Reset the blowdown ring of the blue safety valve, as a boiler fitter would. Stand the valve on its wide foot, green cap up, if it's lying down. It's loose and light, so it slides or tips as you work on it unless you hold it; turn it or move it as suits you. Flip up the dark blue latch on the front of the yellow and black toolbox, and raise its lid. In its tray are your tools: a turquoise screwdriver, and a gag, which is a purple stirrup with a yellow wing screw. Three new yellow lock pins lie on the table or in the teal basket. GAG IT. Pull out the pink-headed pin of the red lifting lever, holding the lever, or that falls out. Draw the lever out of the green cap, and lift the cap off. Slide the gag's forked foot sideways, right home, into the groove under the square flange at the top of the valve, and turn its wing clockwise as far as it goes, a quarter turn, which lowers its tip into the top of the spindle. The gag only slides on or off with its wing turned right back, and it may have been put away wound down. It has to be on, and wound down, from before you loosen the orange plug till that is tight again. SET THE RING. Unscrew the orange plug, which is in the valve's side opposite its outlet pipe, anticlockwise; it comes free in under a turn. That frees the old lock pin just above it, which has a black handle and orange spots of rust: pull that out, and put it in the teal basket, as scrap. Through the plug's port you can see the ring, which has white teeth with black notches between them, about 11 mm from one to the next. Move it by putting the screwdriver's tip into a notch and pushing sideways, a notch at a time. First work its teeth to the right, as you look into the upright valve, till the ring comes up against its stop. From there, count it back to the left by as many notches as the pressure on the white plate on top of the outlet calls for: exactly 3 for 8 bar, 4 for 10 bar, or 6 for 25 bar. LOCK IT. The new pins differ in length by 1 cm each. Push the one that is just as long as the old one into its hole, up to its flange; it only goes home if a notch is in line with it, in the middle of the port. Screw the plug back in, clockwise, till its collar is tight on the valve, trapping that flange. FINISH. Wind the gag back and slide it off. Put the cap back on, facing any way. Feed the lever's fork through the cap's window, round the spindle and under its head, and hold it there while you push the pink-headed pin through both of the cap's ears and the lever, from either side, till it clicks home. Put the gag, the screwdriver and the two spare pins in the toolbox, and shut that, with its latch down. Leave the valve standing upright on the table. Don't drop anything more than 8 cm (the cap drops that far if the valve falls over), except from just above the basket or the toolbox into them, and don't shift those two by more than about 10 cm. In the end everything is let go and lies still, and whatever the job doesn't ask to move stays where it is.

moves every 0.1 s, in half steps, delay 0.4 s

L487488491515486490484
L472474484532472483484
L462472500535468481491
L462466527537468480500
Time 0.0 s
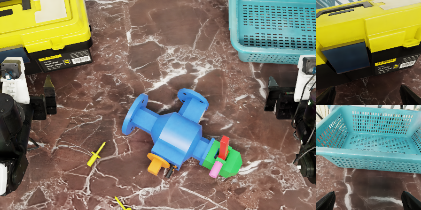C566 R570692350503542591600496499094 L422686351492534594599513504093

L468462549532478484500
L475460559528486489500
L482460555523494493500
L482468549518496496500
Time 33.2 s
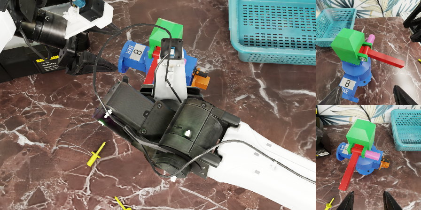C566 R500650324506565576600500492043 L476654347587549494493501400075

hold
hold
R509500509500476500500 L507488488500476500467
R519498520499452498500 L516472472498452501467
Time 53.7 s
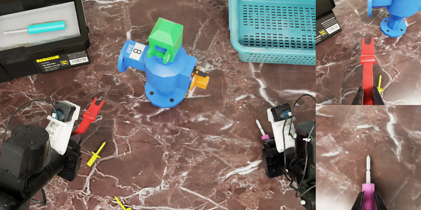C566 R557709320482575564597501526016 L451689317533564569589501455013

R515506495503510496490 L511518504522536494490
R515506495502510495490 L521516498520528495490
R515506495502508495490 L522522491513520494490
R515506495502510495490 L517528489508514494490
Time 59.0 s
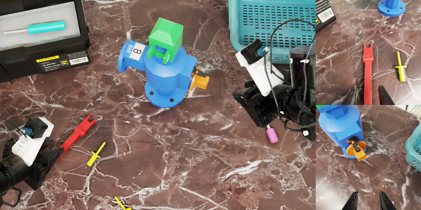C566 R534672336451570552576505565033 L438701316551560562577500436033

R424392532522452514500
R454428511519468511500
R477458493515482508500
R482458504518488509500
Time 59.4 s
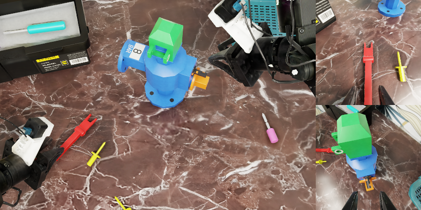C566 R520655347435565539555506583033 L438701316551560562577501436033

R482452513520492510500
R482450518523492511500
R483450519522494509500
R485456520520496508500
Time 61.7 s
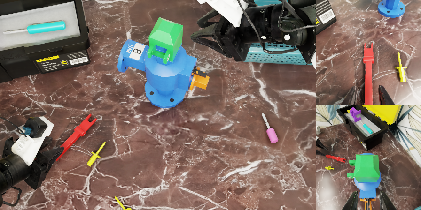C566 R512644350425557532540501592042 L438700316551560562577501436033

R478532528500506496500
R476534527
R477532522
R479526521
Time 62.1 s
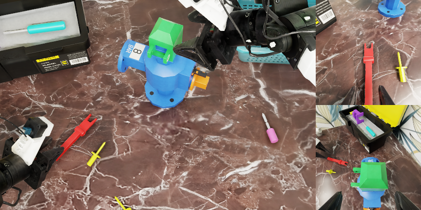C566 R506645350424556532539501592075 L438700316551560562577501436033

R484524521
R484526521
R482528522
R483526519
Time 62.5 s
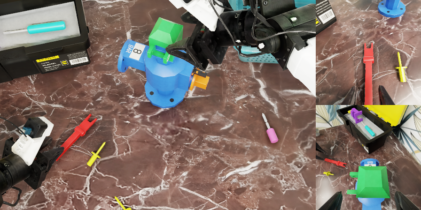C566 R503648352424557532539501592075 L438700316551560562577501436033

R486522518
R492518515
R494514514
R495516513
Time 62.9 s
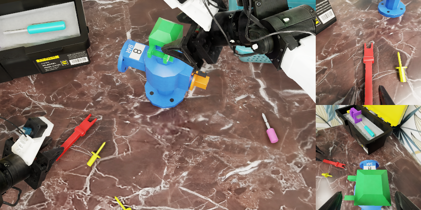C566 R501650353424557532540501592075 L438700316551560562577501436033

R495516513
R495516513
R494514512
R497508508
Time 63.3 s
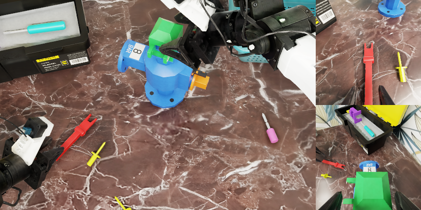C566 R500650353424557532540501592075 L438700316551560562577501436033

R497498504
R499492503
R500492500
R500492500
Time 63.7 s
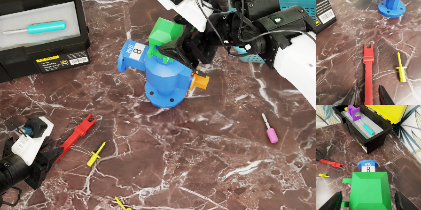C566 R500653354426558533541501591075 L438700316551560562577501436033

R500492500
R500492500
R500492500
R500492500
R500494500
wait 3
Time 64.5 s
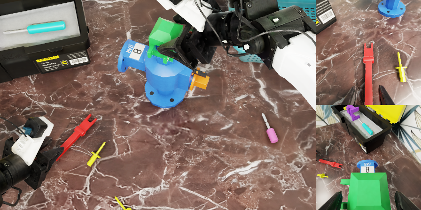C566 R500653355426558533541500591075 L438700316551560562577501436033

hold
R501500497498498501460
R501500497498500501460
R501502497498500501460
R501502497498500501460
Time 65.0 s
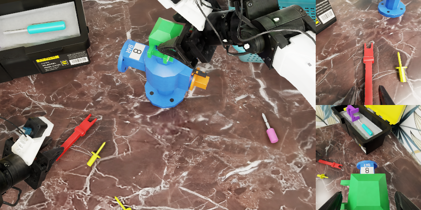C566 R500652355426558533541500591075 L438700316551560562577501436033

R501502497498500501460
R501502497498500501460
hold
hold
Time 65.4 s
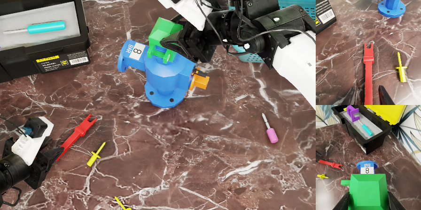C566 R500652355426558533541500591050 L438700316551560562577501436033

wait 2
R501492497
R501484497
R499472498
R498460496
R497442499
R500436500
R499434498
R499442498
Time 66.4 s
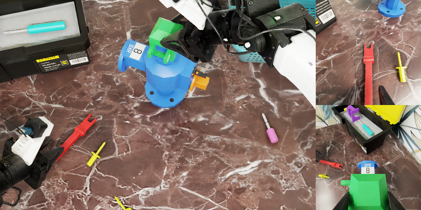C566 R500650355426558533541501591050 L438700316551560562577501436033

R499470498494498496490
R499496498494498496490
R498516496491498495490
R498520501494498496490
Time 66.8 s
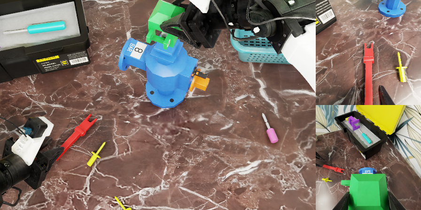C566 R500638355425556535541498591050 L438700316551560562577501436033

R497514504
R495506504
R497502504
R497496504
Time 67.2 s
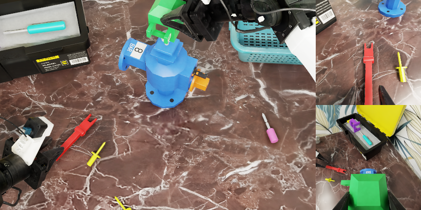C566 R500634354425557534541500591050 L438700316551560562577501436033

R499494503
R498496501
hold
hold
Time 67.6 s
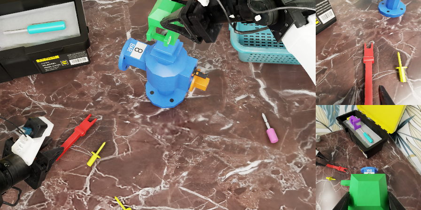C566 R500636355426559533541502591050 L438700316551560562577501436033

hold
R526492490500508500490
R553482481500518500490
R567476472502522499490
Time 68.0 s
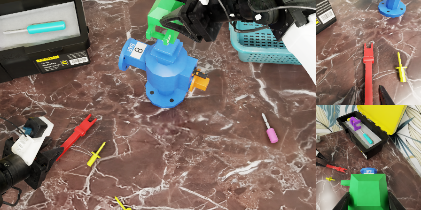C566 R500636355425558533541501591050 L438700316551560562577501436033

R583462469507528501490
R592460469512532501490
R596476469510536502490
R568484485509528500490
R564500489507528501490
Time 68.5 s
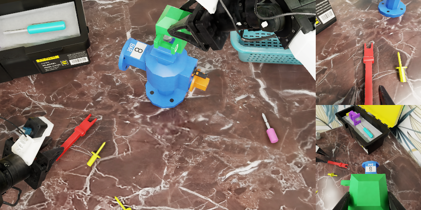C566 R506637351428560534545503589050 L438700316551560562577501436033

R565514491509528500490
R578532482506532499490
R565510491508526498490
R561504493512526501490
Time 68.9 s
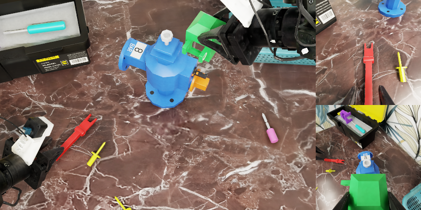C566 R517636346432560543555502583050 L438700316551560562577501436033

R561510493513526500490
R576534483509530500490
R560518491509526500490
R557514494511524499490
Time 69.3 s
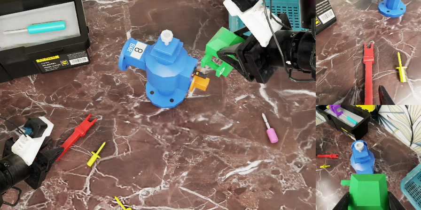C566 R526643342438561549564503577050 L438700316551560562577501436033

R559518494513526498490
R573536485511528499490
R559522489508524498490
R556518493511524499490
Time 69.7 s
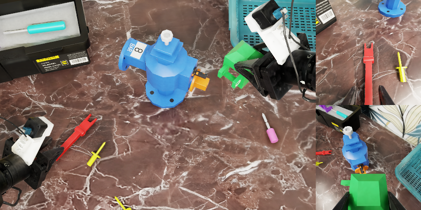C566 R535649339443561555571502570050 L438700316551560562577501436033

R557522494513524498490
R571540486510528497490
R557526490508524498490
R555522494510522497490
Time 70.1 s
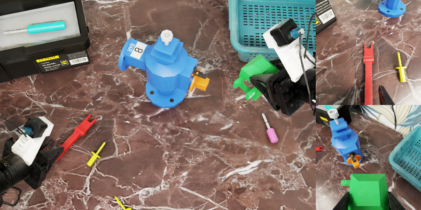C566 R543656336449562560577502563050 L438700316551560562577501436033

R558526492511524499490
R573542485510528497490
R555528489508522498490
R551524491510520497490
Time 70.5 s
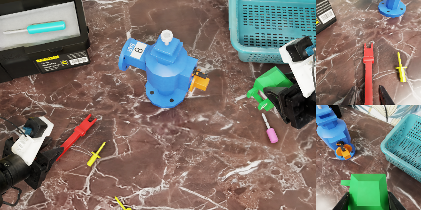C566 R551663333455562565583501556050 L438700316551560562577501436033

R556526491512520497490
R568542485510524497490
R550530489509518496490
R547526491510516497490
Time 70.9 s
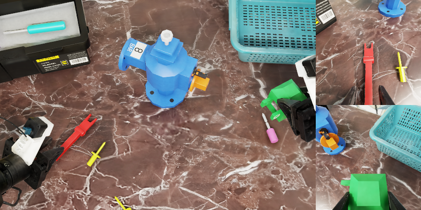C566 R559671330462562569588501547050 L438700316551560562577501436033

R550528489512516497490
R563540483511520495490
R548530488509516496490
R544526490511514495490
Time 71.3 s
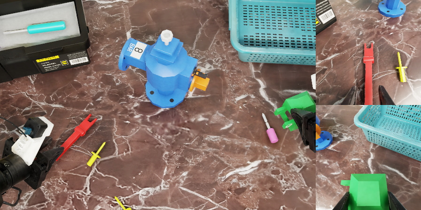C566 R568679327470562572593501537050 L438700316551560562577501436033

R549528492513514494490
R559540485511518495490
R546532489508514494490
R537524493509510496490
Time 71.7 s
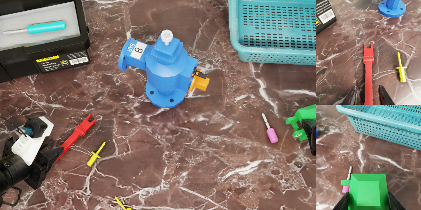C566 R576686324478562575596501528050 L438700316551560562577501436033

R532518498509508496490
R533520495509508496490
R520514495506506495490
R510512497506502495490
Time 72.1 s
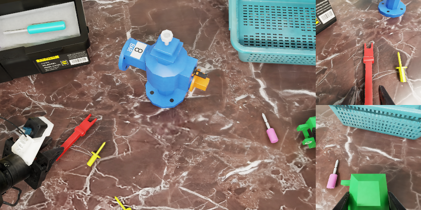C566 R583693321485562577598500520050 L438700316551560562577501436033

R505512502506500495490
R504518500
R504516498
R504512498
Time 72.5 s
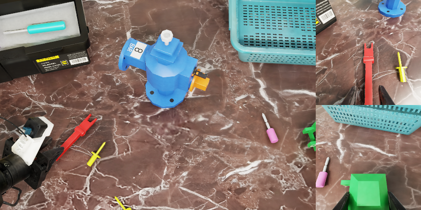C566 R587696320488561579599499516050 L438700316551560562577501436033

R504512500505502497490
R504516500
R505516497
R505512496
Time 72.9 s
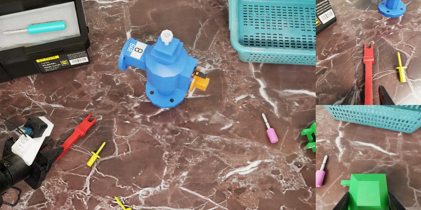C566 R587699320488560579599498517050 L438700316551560562577501436033

R504510494
R503512492
R503512492
R502512490
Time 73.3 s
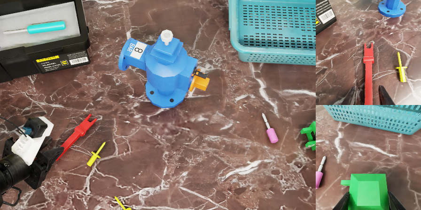C566 R587700321487558580598497517050 L438700316551560562577501436033

R504512489
R504512489496504500490
R505512491494504501490
R503512492494504501490
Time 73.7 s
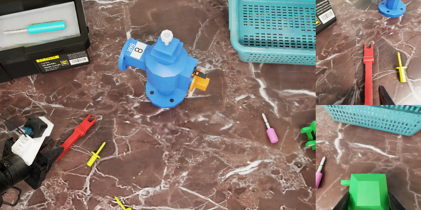C566 R588700321488557581598497517050 L438700316551560562577501436033

R503512492494504501490
R503510492494504501490
R503510492494504501490
R501510493494504501490
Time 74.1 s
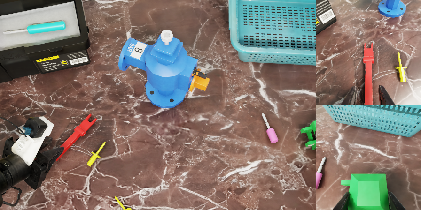C566 R588699321488556582598496518050 L438700316551560562577501436033

R501510493494504501490
R501510493
R499510494
R499510494
R499510494
R497508495
R499504498497500499527 L530474516500496500540
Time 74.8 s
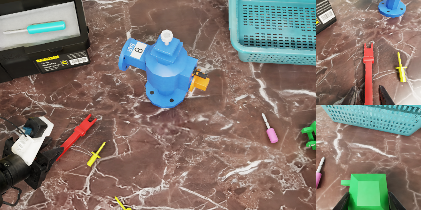C566 R588699321489557581599497516050 L438700316551560562577501436033

R500500500497500499527 L561448530500490500540
R500498500498500501524 L584422546502486499524
R497482512506496499500 L579410557502476499500
R499464503508496498500 L569416560497468499500
R500448491508496498500 L565426557495464498500
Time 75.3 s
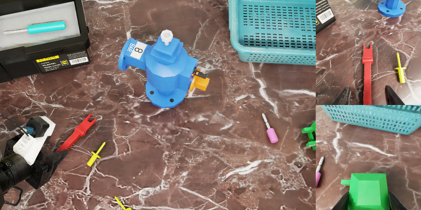C566 R588701320490559580599497515063 L441700317551561561576501435061

R503414470510494497500 L564434554493464499500
R504382458513492498500 L563434552491464500500
R498394477515488499500 L566430553494466501500
R483424497513482505500 L566428553496468502500
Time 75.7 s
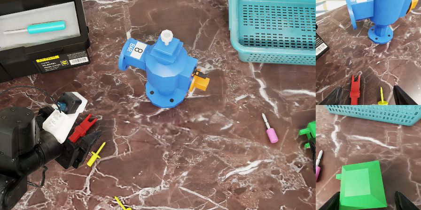C566 R588702317491562578599498513075 L459684324551557564577503436074

R471462509511480508500 L565432551496470502500
R477468516512482507500 L564434549495470503500
R484452528521484501500 L566434550495470503500
R489446532523484498500 L567432547495472504500
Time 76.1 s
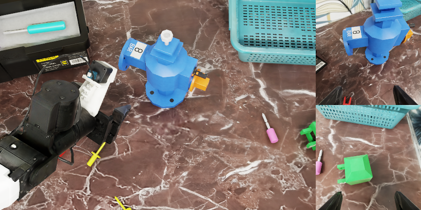C566 R593691310499562578600494507075 L474672332545558568583501444074

R493448532522486496500 L536462529494478505500
R497454526521490497500 L504490513495482507500
R498470519514492497500 L480514501493486508500
R496484511509496500500 L482514500495490507500
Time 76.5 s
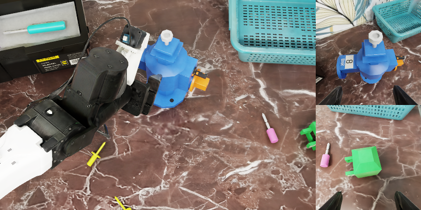C566 R590693308493566575599500510075 L489659341539557572588500452074

R498492505 L488508503497492504500
L491504504499494503500
L495500504
L497498504
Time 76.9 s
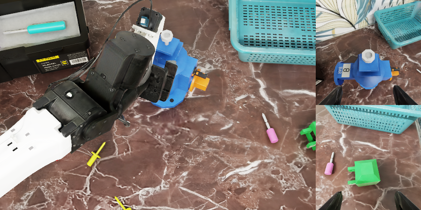C566 R589688311490560580599497515075 L493655343534559573590501457074

L499496503
L501496502
hold
R501504497
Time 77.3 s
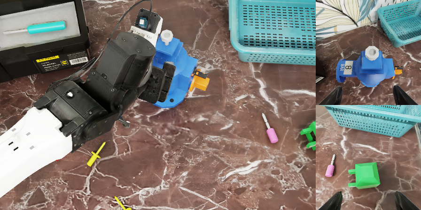C566 R589687312489558581599497516075 L492656343532560573591502459074

R501504497
R501504497
R501504497
R499504498
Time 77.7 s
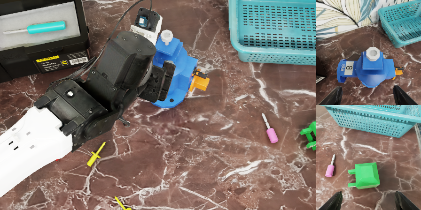C566 R589687312489558581599497516075 L492656344531560574592502460074

R499504498
R499504498
R501504497
R501504497
R501504497
hold
R499504498
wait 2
L513516518504502498500
L526534534505502496500
L526532532505502496500
L527532533505504496500
L520520532506504495500
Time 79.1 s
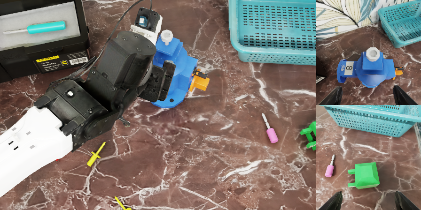C566 R590687312490558581599497515075 L492656344531560574592502460074

L521518534508504494500
L516514528506504495500
L516510523506504495500
L513504523505502496500
